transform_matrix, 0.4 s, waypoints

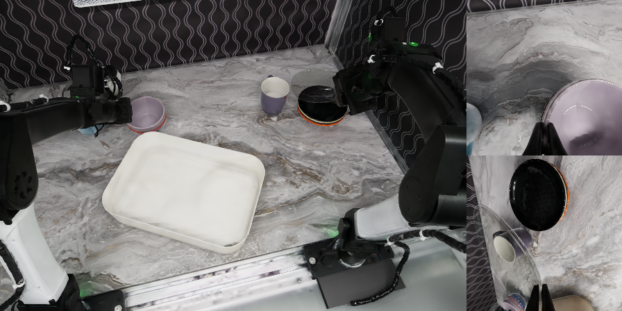R 323 -368 183, 51 8 -86, -85 -13 -52, 4. L 499 171 81, 62 -23 -75, -25 -96 10, 8. Camera -128 1 723, 54 -13 -84, -23 -97 0
right matrix: 0.150 -0.846 0.512 0.323 -0.989 -0.127 0.079 -0.368 -0.002 -0.518 -0.855 0.183; gripper: 0.004
left matrix: 0.746 -0.248 0.619 0.499 -0.127 -0.964 -0.234 0.171 0.654 0.096 -0.750 0.081; gripper: 0.008

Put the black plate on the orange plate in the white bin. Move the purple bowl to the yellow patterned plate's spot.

right matrix: 0.251 -0.774 0.581 0.281 -0.968 -0.197 0.156 -0.223 -0.006 -0.601 -0.799 0.228; gripper: 0.000
left matrix: 0.746 -0.248 0.618 0.499 -0.127 -0.964 -0.233 0.171 0.653 0.095 -0.751 0.081; gripper: 0.000
